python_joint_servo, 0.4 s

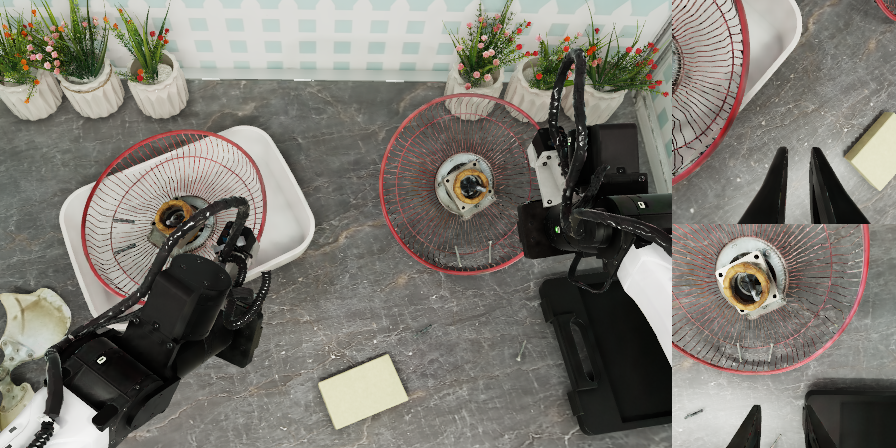R joints 3 97 81 -48 -1 -6, 405 -281 159, 43 4 -90, 14 -99 2, 29. L joints -37 79 53 -22 -1 -11, 310 87 149, 55 -37 -75, -44 -89 11, 13. Camera 72 1 867, 43 -3 -90, -2 -100 2
right.servo_j([0.046, 1.689, 1.406, -0.833, -0.024, -0.104])
right.gripper.move(0.029)
left.servo_j([-0.639, 1.375, 0.923, -0.380, -0.013, -0.187])
left.gripper.move(0.013)

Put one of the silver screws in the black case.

right.servo_j([0.168, 1.745, 1.261, -0.528, 0.035, 0.051])
right.gripper.move(0.018)
left.servo_j([-0.443, 1.432, 1.082, -0.632, 0.071, -0.130])
left.gripper.move(0.014)
